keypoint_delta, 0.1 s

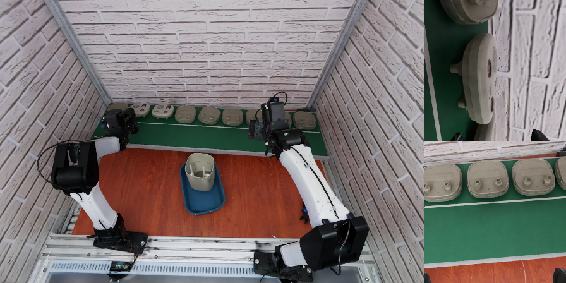R 190 590 490, 11 67 74, 99 0 -14, 91. L -400 714 688, -4 36 93, 0 -93 36, 49. Camera 877, -2 80 59, 100 2 0

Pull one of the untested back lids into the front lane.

R500500500495500501504500499 L503523503493483502497494506
